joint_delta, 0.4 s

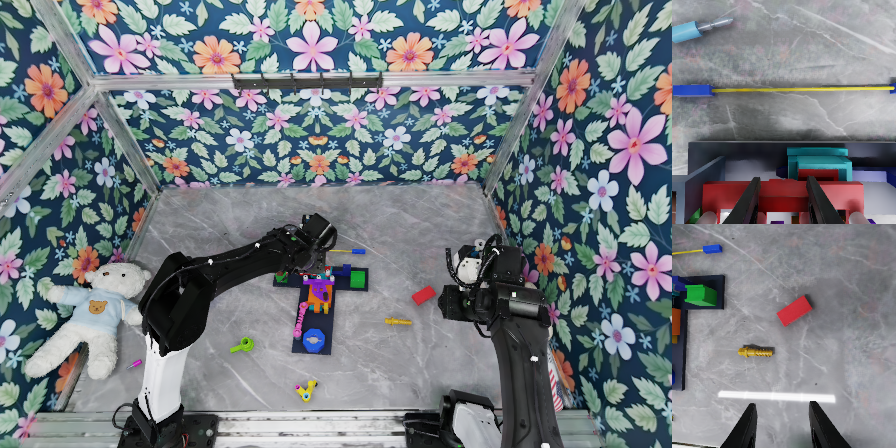R joints -13 54 53 -64 -17 -5, 218 -305 179, 45 18 -88, -1 -98 -21, 37. L joints -42 120 92 -38 -17 -34, 397 17 67, 47 -2 -88, -8 -100 -2, 33. Camera -119 -67 883, 62 1 -78, 0 -100 -1

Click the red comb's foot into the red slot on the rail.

R500500500500500500501 L503493491524499505489
